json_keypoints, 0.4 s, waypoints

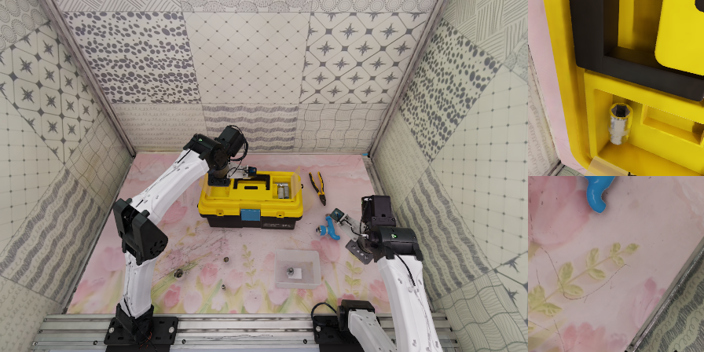R 186 -344 196, 42 -20 -89, 60 -68 44, 54. L 418 92 219, 46 12 -88, -89 2 -46, 16. Camera -140 -52 873, 65 -1 -76, 0 -100 0
{"right": {"points": [136.4, -319.7, 302.3, 164.3, -319.2, 179.8, 208.4, -369.3, 212.0]}, "left": {"points": [362.5, 77.5, 324.9, 402.0, 92.3, 211.1, 433.5, 91.5, 227.5]}}

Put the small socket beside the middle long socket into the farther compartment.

{"right": {"points": [136.4, -319.1, 302.9, 164.6, -319.1, 180.6, 208.4, -368.6, 212.8]}, "left": {"points": [361.4, 81.0, 323.2, 406.9, 96.2, 212.8, 424.7, 95.7, 221.9]}}
